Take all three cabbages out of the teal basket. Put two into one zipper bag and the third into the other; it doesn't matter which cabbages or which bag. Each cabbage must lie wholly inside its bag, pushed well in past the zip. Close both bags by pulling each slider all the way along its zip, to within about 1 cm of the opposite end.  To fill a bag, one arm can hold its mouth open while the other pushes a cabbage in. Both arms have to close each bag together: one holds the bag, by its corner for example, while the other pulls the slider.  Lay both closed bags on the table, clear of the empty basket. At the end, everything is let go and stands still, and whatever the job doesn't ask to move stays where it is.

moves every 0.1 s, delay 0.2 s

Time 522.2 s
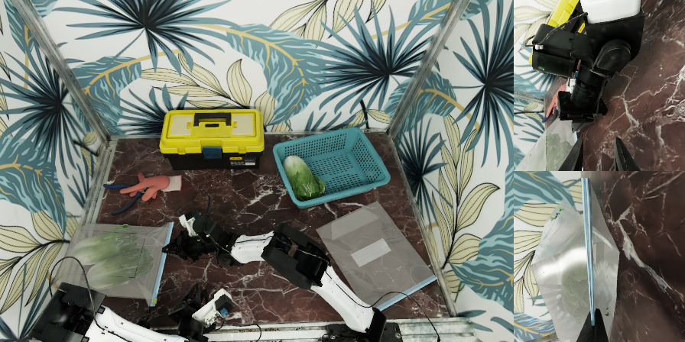C556 R427741339406533496533594498001 L465718304506539592561571466027

R484509486498494499499
R487509485498494499499
R489509486498494499499
R489509486498495498499
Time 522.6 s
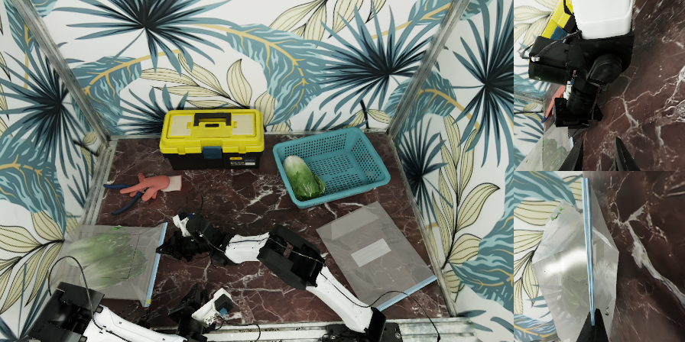C556 R422741338405532494532595499001 L465717304506540592562570465027

R489509486499495498499
R489509485499494499499
R492509486499495499528
R495509487499495499528
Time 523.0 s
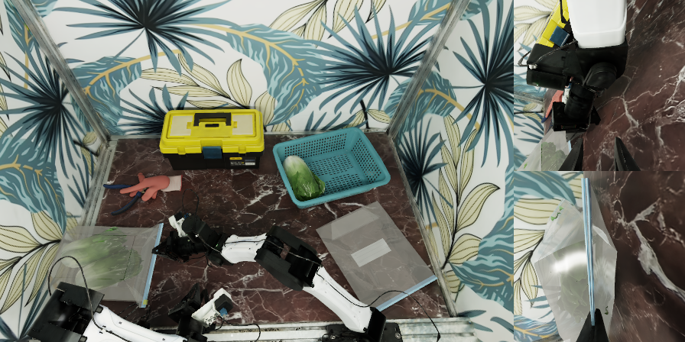C556 R419741338405532493532595499001 L465717304506540592562570465027

R497508488499496498519
R498506490499496499500
R497506490499496499500
R497505490500496499500
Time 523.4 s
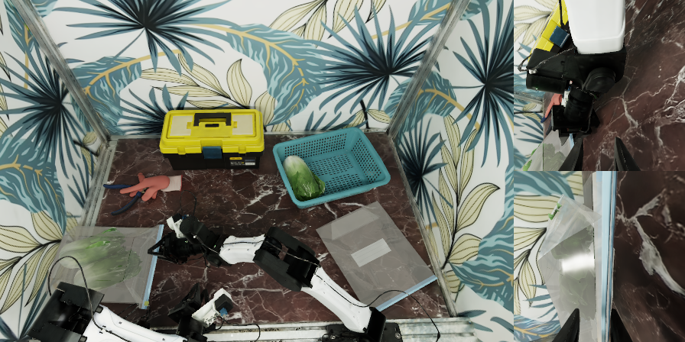C556 R418742337406532492532595498027 L465718304507540592562570465027

R498505491500497499500
R499504494
R500503497
R501502500
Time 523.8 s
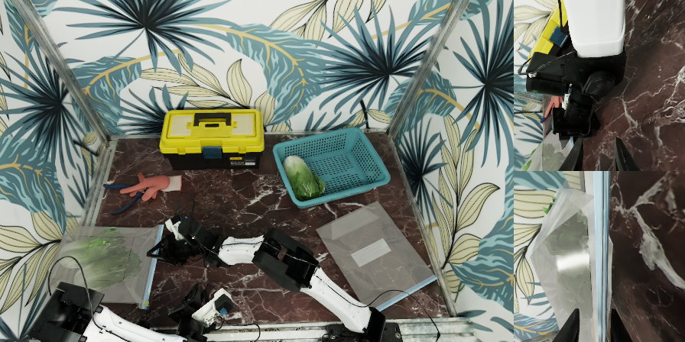C556 R417743335406533489533594498027 L465718304507540592562570465027

R501502501
hold
hold
hold
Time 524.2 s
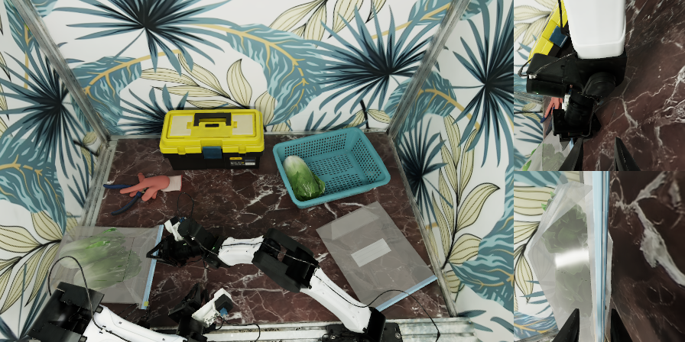C556 R417743334406533489533594499027 L465718304507540592562570465027

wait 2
R514494502
R527487503
R534482503
R537470508500502500500
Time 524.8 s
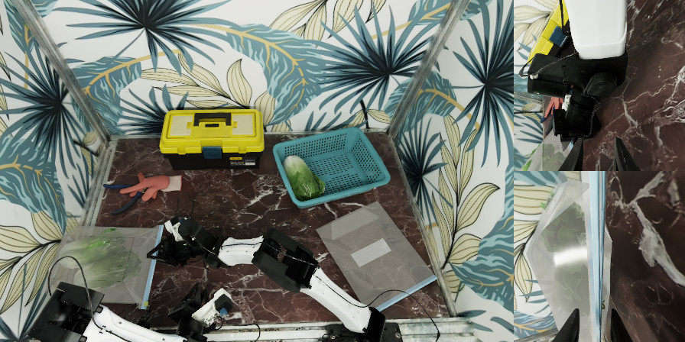C556 R420746333407534488535594499028 L465718304507540592562570465027

R539464514500503500500
R540461515501504499500
R540458515501504499500
R541460515501505498500
